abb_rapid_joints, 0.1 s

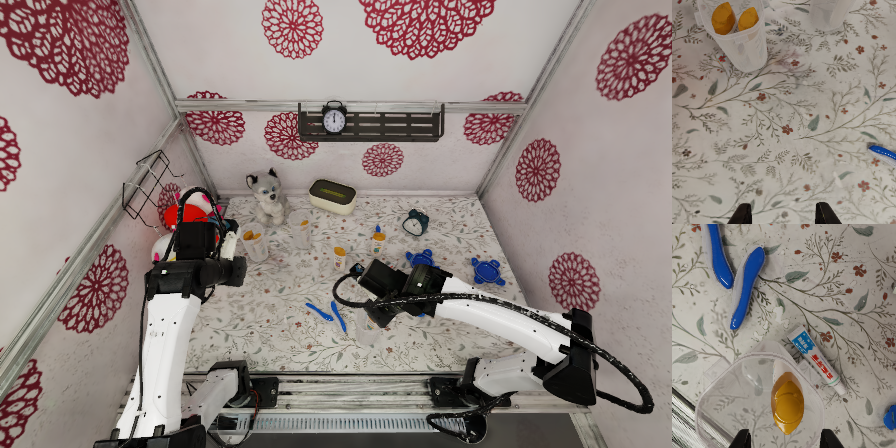R joints 59 80 70 -64 7 15, 168 -53 182, 28 21 -94, 69 -72 5, 31. L joints 3 57 67 -66 7 9, 240 302 261, 57 -8 -82, -14 -99 0, 31. Camera -130 53 879, 64 0 -77, 0 -100 0
T_ROB_R: MoveAbsJ [58.6,80.3,70.5,-63.7,6.7,14.6], vmax, fine, tool0;
T_ROB_R: g_MoveTo 31.0;
T_ROB_L: MoveAbsJ [3.1,56.9,67.1,-66.3,6.8,9.5], vmax, fine, tool0;
T_ROB_L: g_MoveTo 31.4;

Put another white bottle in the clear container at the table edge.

T_ROB_R: MoveAbsJ [52.3,90.7,84.3,-66.7,0.1,1.4], vmax, fine, tool0;
T_ROB_R: g_MoveTo 30.9;
T_ROB_L: g_MoveTo 30.5;
